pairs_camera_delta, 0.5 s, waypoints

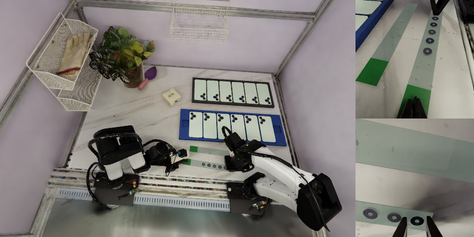R 259 236 911, -4 48 87, 100 -3 6, 20. L 35 208 924, 85 17 49, 11 87 -48, 2. Camera 919, 2 -49 -87

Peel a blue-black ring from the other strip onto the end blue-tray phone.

R: position x=+2 y=+6 z=+3 rotation rx=-0.7 ry=+0.5 rz=-0.3 grip=-15 | L: position x=-3 y=+3 z=+4 rotation rx=-0.9 ry=-1.4 rz=+0.8 grip=+1
